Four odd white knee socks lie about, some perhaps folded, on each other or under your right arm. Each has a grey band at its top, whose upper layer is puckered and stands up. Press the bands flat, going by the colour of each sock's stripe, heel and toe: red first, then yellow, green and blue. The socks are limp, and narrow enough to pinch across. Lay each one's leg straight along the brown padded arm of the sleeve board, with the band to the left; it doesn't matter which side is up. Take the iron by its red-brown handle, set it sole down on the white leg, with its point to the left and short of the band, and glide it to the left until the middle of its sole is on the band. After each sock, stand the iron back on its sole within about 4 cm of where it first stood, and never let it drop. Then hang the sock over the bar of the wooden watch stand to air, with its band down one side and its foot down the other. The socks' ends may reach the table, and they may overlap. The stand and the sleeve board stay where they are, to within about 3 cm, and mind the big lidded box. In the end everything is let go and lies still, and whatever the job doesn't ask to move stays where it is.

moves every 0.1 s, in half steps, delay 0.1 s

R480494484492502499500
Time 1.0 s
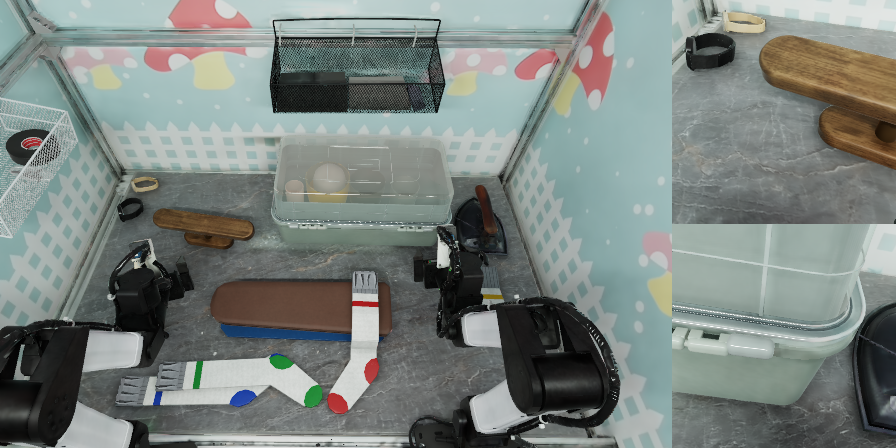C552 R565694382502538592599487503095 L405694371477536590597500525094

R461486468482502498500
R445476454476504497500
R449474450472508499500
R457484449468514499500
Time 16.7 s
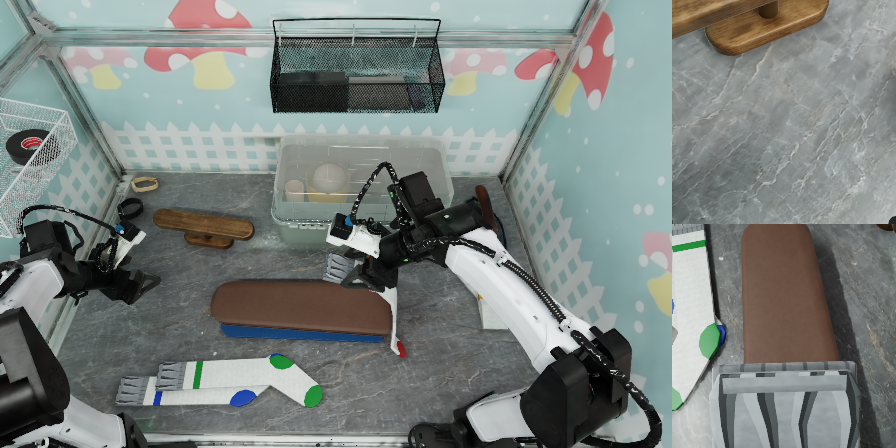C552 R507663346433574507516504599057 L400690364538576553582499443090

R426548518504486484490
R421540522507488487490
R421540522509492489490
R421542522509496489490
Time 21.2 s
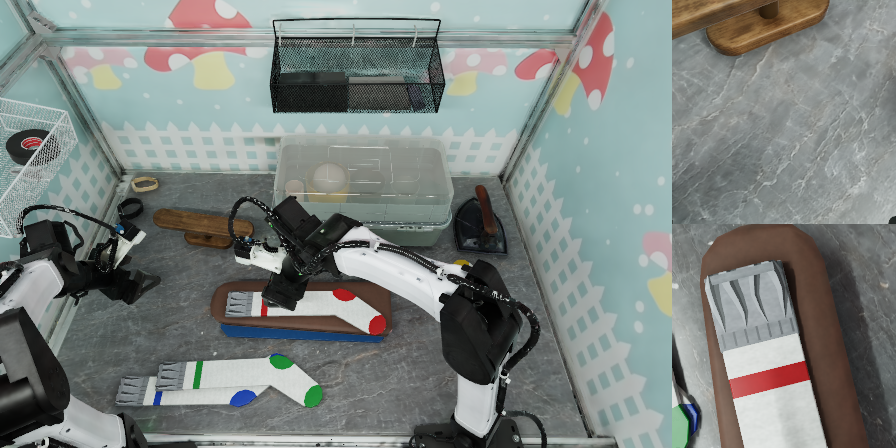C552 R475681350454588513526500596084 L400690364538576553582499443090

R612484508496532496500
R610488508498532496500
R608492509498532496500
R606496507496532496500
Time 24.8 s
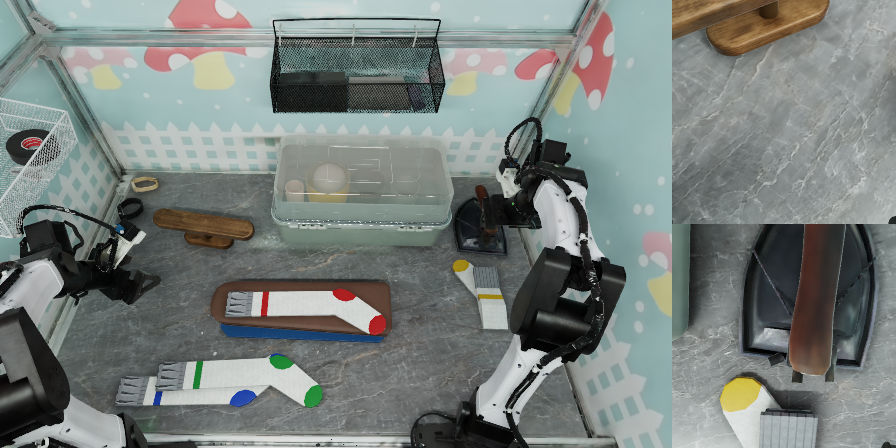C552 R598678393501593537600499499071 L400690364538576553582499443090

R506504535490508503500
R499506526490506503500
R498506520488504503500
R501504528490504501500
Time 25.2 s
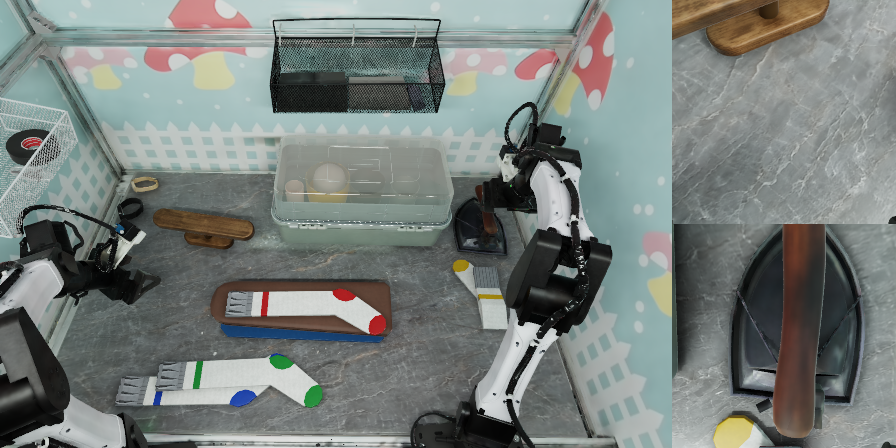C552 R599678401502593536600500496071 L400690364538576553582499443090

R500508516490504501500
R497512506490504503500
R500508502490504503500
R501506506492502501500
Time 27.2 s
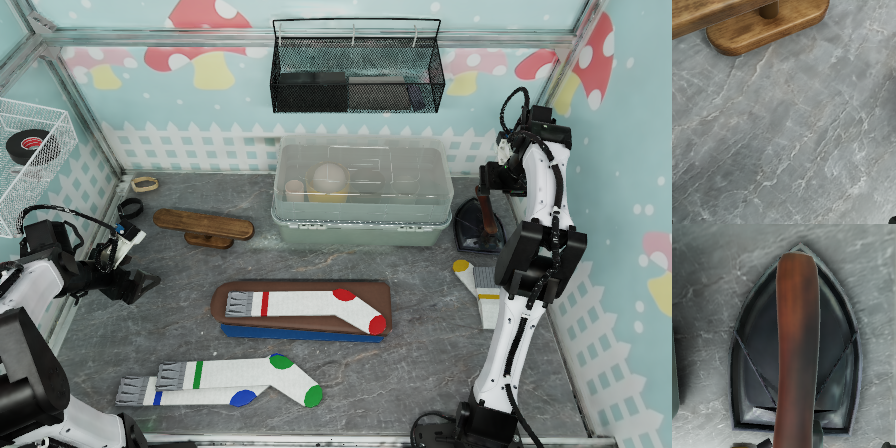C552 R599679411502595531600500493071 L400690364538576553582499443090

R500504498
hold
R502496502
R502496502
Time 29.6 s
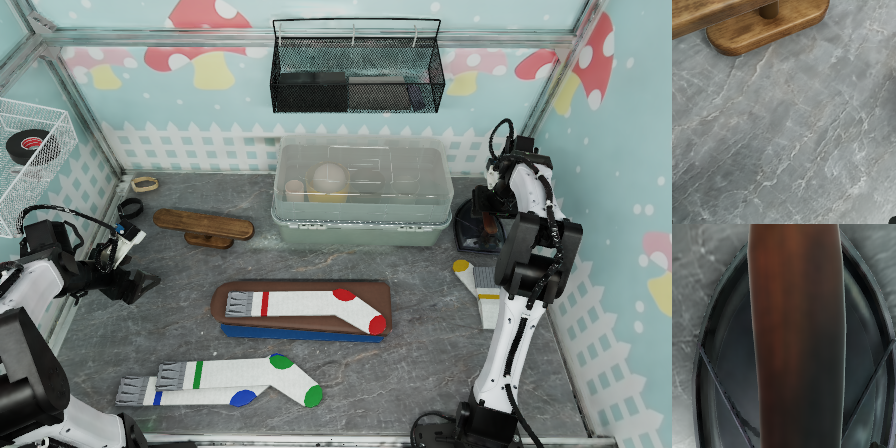C552 R600701411502596527600500491061 L400690364538576553582499443090

R505500509508502499500
R503494506506502499500
R500494500
R498492498502502500460
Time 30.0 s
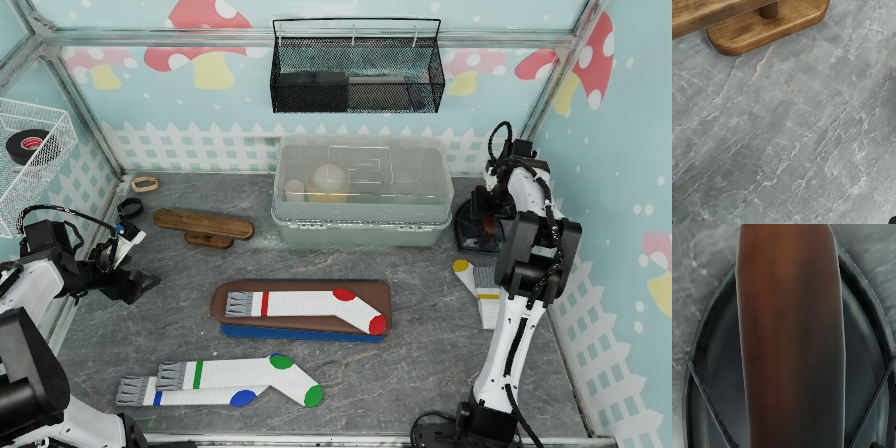C552 R601702413503595530600499490061 L400690364538576553582499443090

R498492496502502500460
R498492496502502500460
R498490498502502500474
R498490498500502502474
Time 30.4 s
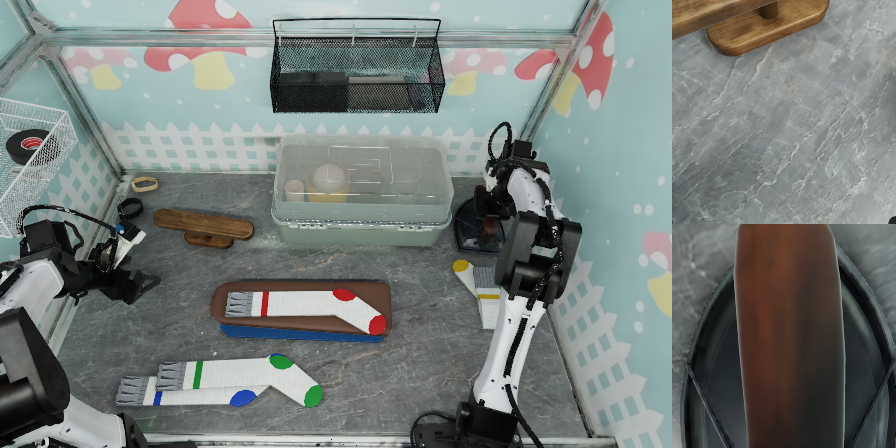C552 R601703413504595530600499490027 L400690364538576553582499443090

R498490498500502502474
R500490498
R498490498
R500476504504502500490
R503464512510502499490
R504448519514502497490
R506432523518502498490
R509408511516502498490
R510386497514502497490
R509354469510502499490
R510356477514500497490
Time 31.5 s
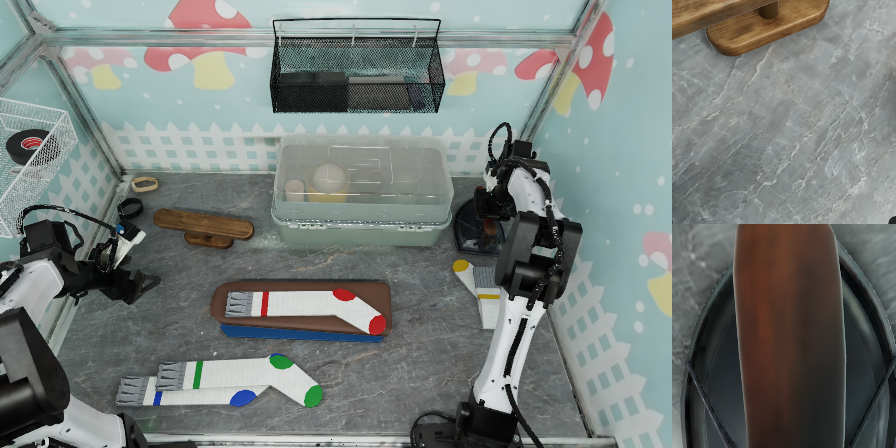C552 R600702410502597525599500489027 L400690364538576553582499443090

R513360493521500494490
R512330485525498493490
R514332505533496491490
R514334516535496490490
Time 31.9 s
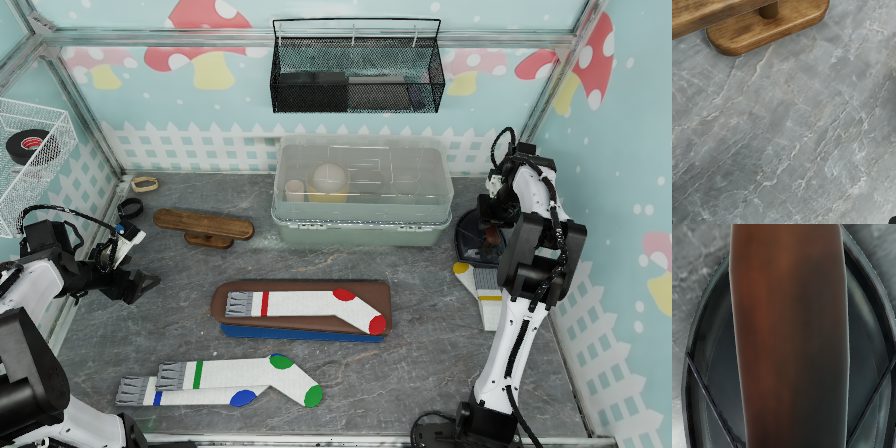C552 R600701402499599515599503487027 L400690364538576553582499443090

R517340532541496488490
R519346548548494485490
R520350556550494485490
R520350556550494485490
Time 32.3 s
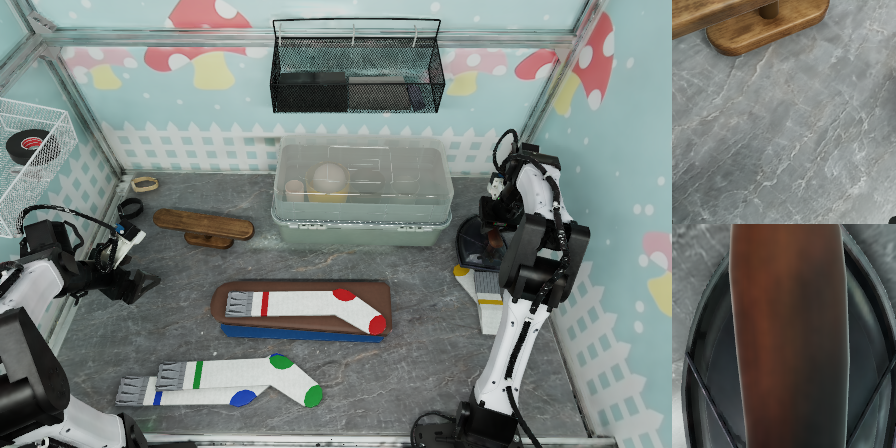C552 R599699398498599510599504486027 L400690364538576553582499443090

R518354556550494485490
R513350528541496488490
R506360497529496491490
R501400488517498496490
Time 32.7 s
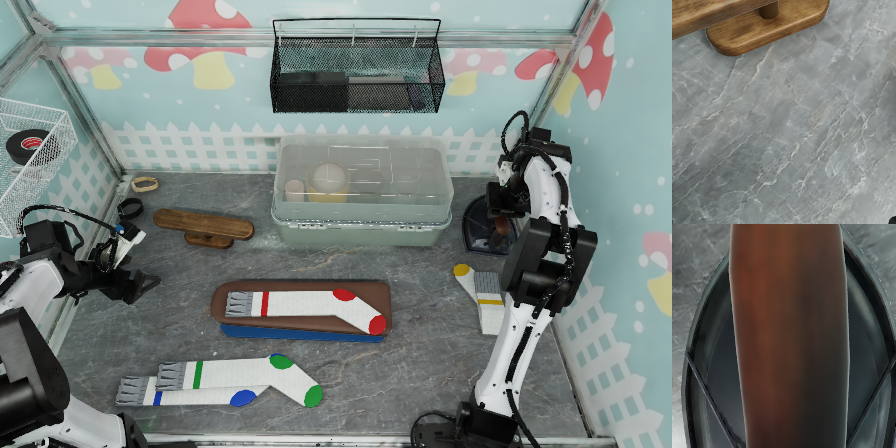C552 R601685402502597524599501488027 L400690364538576553582499443090

R497446488508498499490
R496484496
R495502506
R499502514
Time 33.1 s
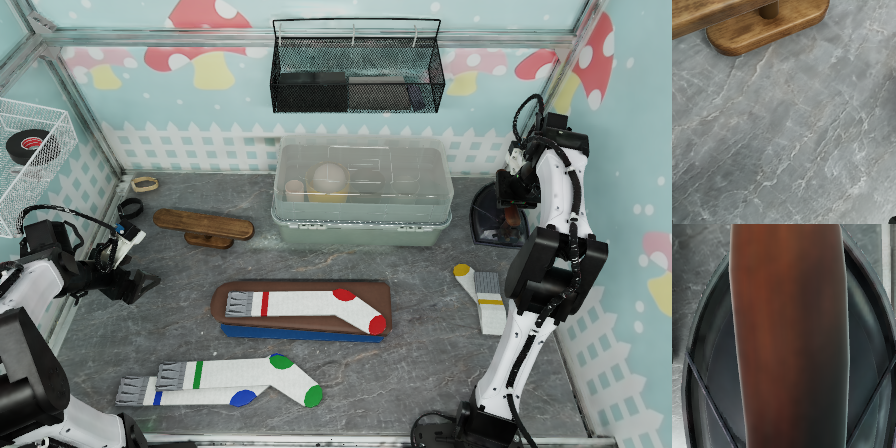C552 R601675398503596527599500488027 L400690364538576553582499443090

R500500518506498499490
R502500520508498499490
R502500520508498499490
R500500518508498499490
R501502514
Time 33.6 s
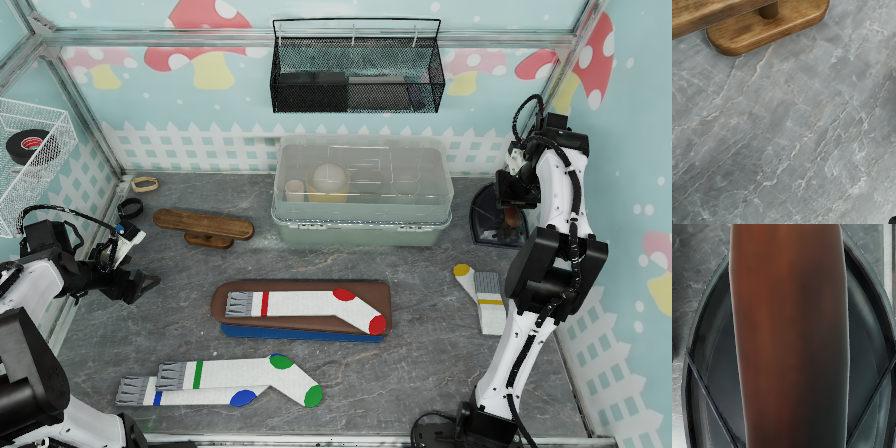C552 R601675399503596527599500488027 L400690364538576553582499443090

R499504508
R498506502
R496506498
R498504496
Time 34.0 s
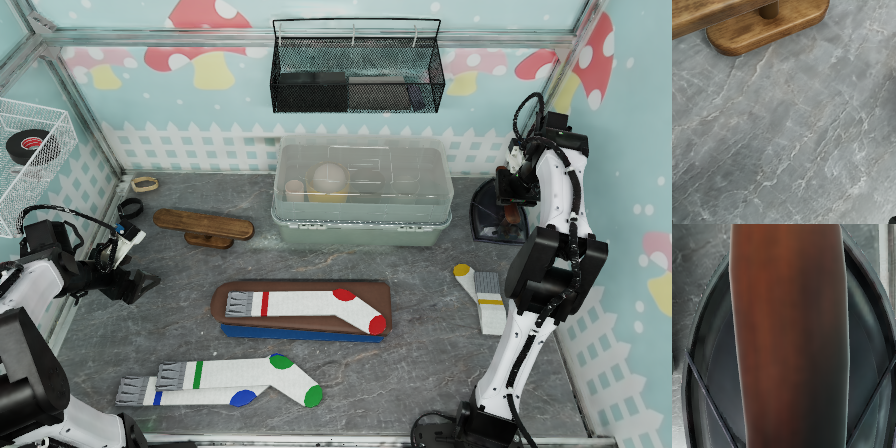C552 R602675401503595530599500489027 L400690364538576553582499443090

hold
hold
hold
R495498473500494500490
R492498447500488500490
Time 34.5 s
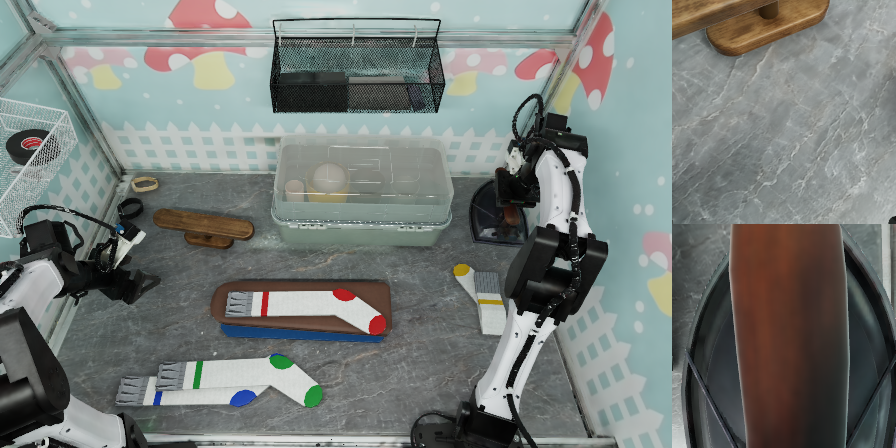C552 R602676400503596529599500489027 L400690364538576553582499443090

R486494420500482500490
R486480406502478500490
R492468407506476499490
R493468415510476497490
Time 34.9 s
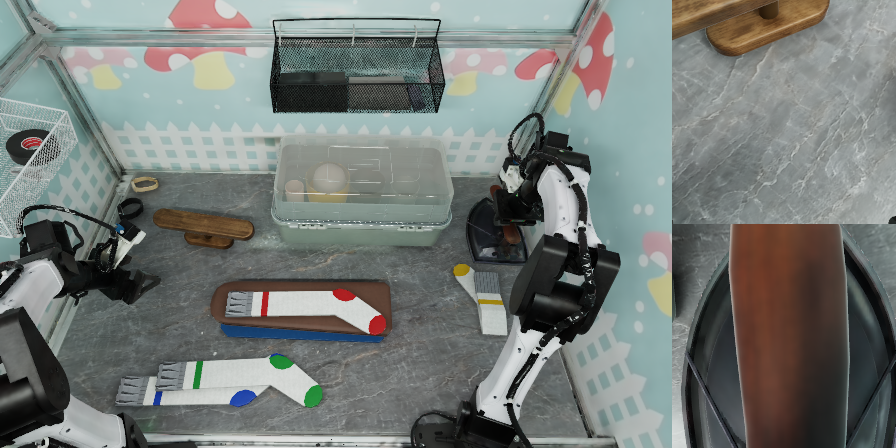C552 R598678385499597526600501499027 L400690364538576553582499443090

R490476423510474499490
R482488424508470501490
R468498426504466504490
R458506425501462506490
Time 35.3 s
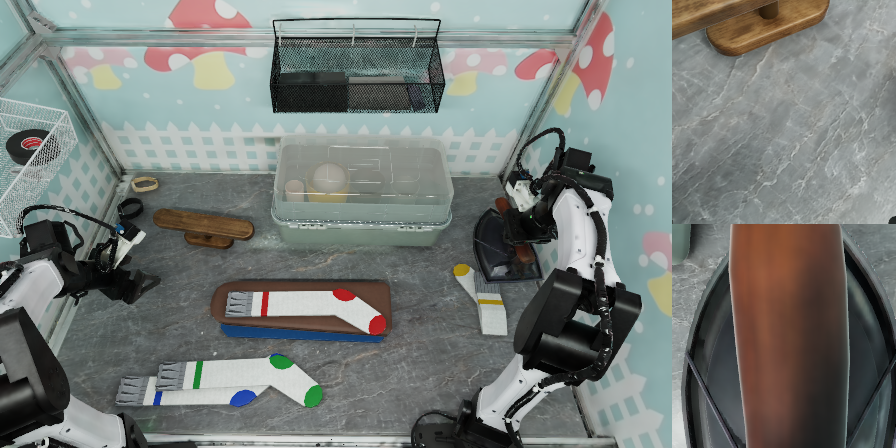C552 R598673373499595531600498509027 L400690364538576553582499443090

R443506432499458508490
R430506436499454508490
R415506449497452510490
R404510456497450512490
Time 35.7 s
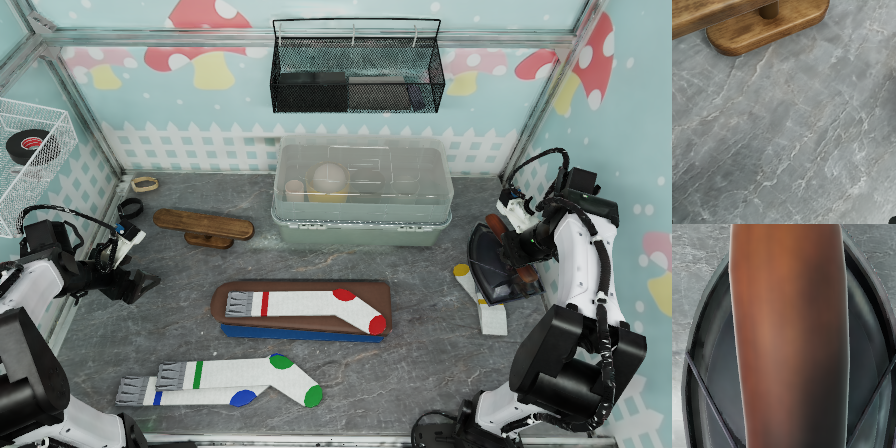C552 R591672360496595532596494529027 L400690364538576553582499443090

R391514470495448514490
R386516478492448515490
R385518482490450517490
R387518482488454515490
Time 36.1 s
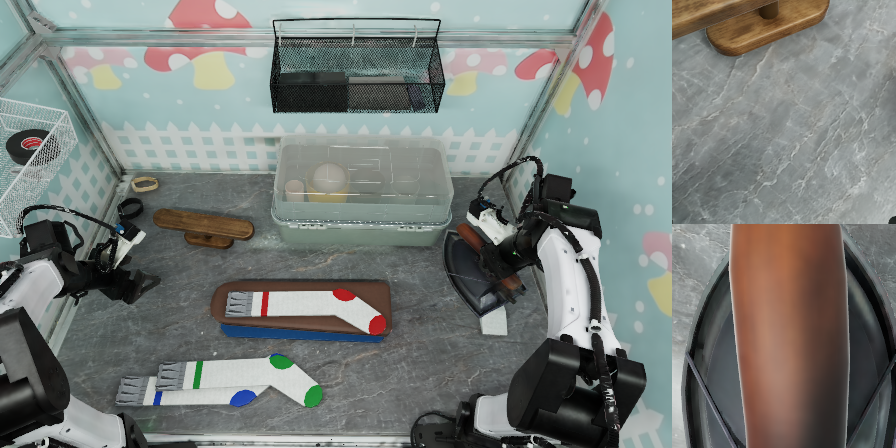C552 R578671357489594532587493550027 L400690364538576553582499443090

R391518481488456515490
R392518479487456513490
R394518475487456513490
R394518475485456512490
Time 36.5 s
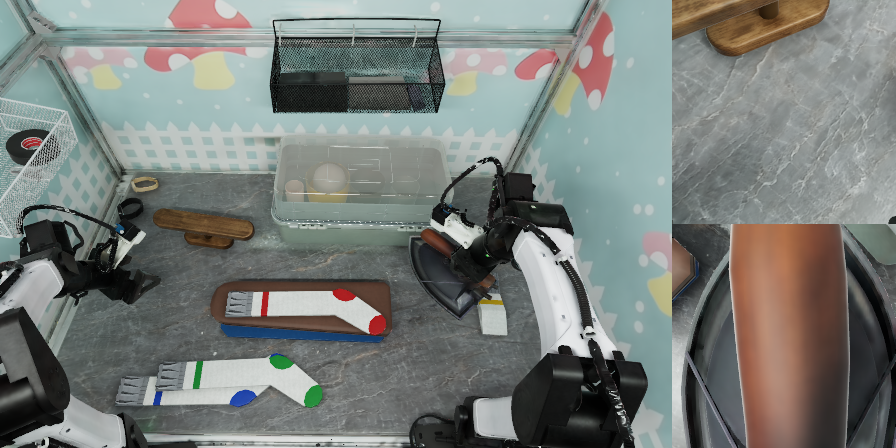C552 R561671356481594528570493571027 L400690364538576553582499443090

R394518473485456512490
R394518473483456512490
R392518475483456512490
R392518477481458510490
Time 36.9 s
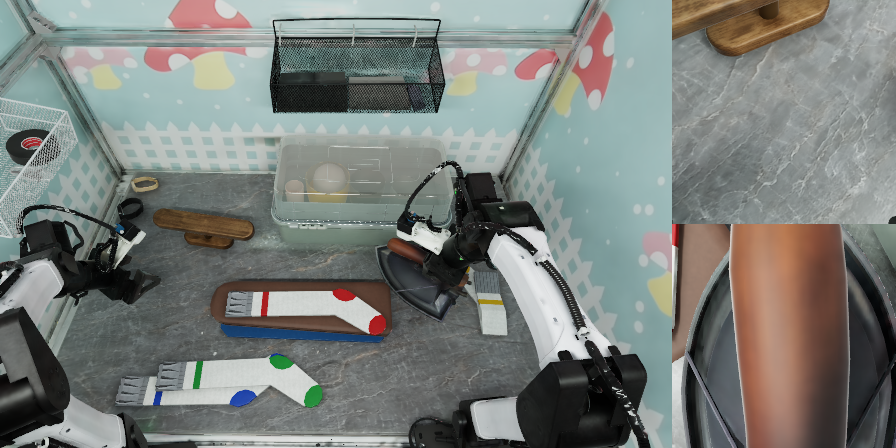C552 R549671354476594524554492584027 L400690364538576553582499443090

R392518479481458510490
R393516485481458508490
R392512491481456508490
R392508493483456508490
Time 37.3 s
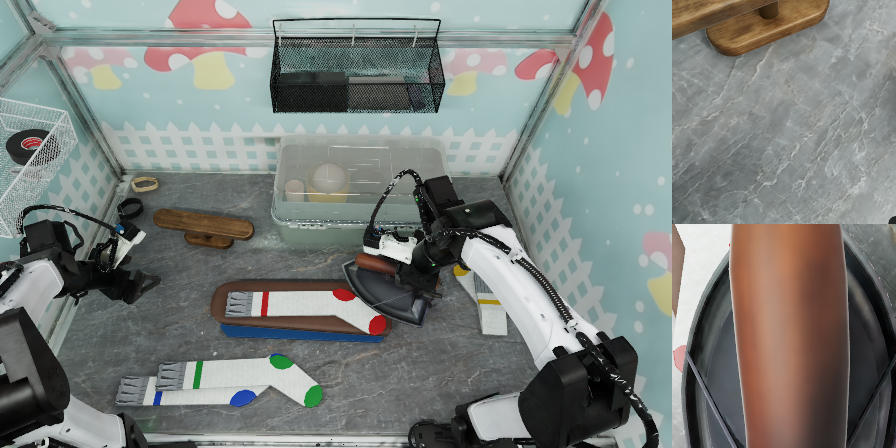C552 R534672350472595517534494594027 L400690364538576553582499443090

R390506492485458508490
R389508486483458508490
R389512486481466506490
R389514488481472506490
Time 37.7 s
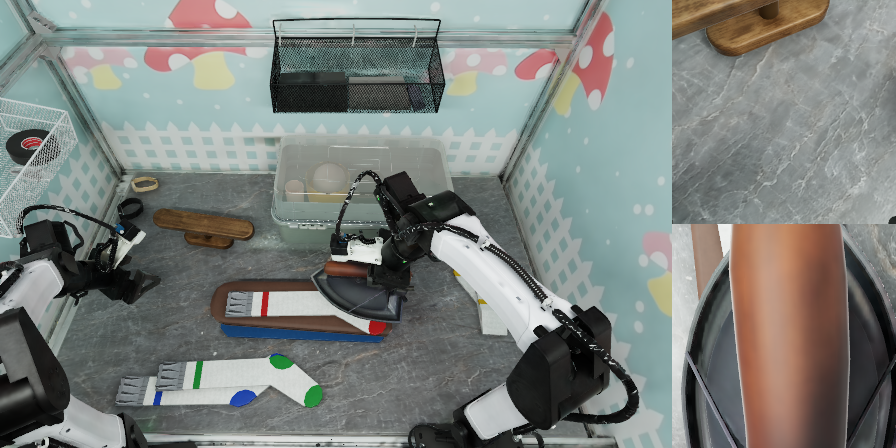C552 R520672349469595511513493599027 L400690364538576553582499443090

R390516490481482506490
R390518492481490506490
R398528495481498506490
R405536500481502504490
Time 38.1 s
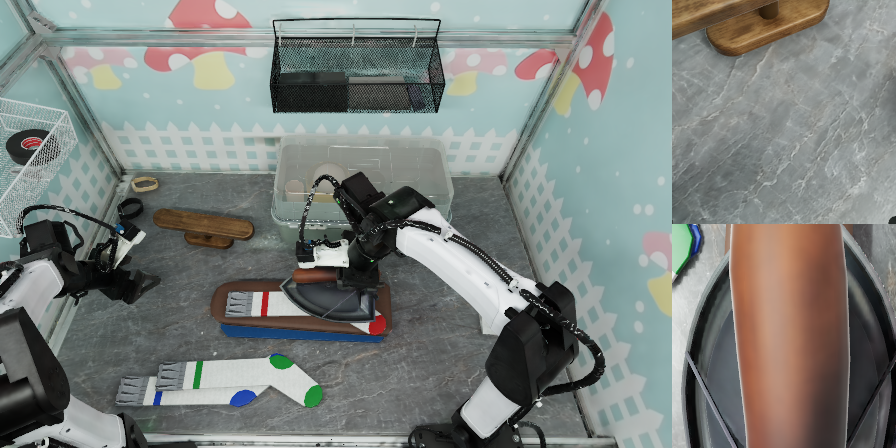C552 R505673348468594506500494600027 L400690364538576553582499443090

R434546501483506504490
R460550502484506502490
R484554498482506498490
R499566490479506492490
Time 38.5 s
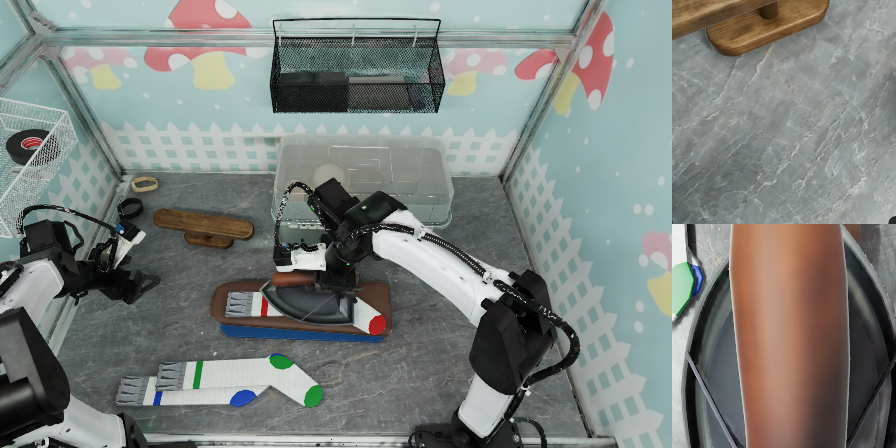C552 R496676348465594506500494600027 L400690364538576553582499443089

R512576481473506485490
R521582476470506481490
R506576479472506481490
R490568483474506483490
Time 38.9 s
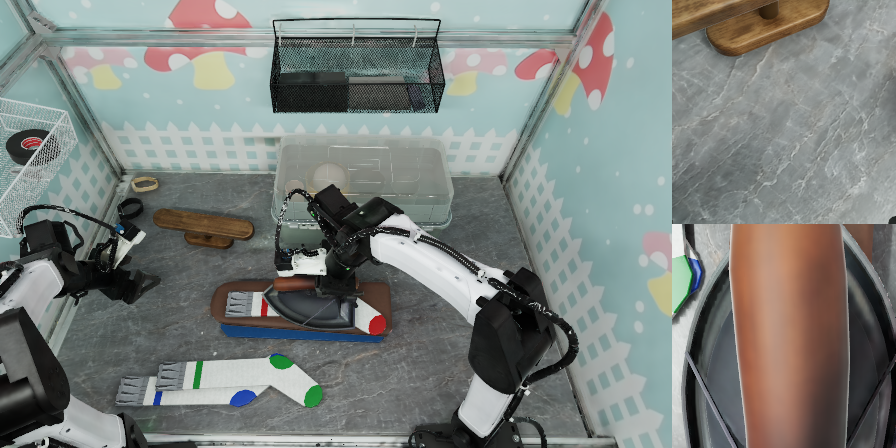C552 R497680347468595503501497600027 L400690364538576553582499443090

R471560485477506486490
R457558485477504486490
R441558486477504488490
R427556486477502492490
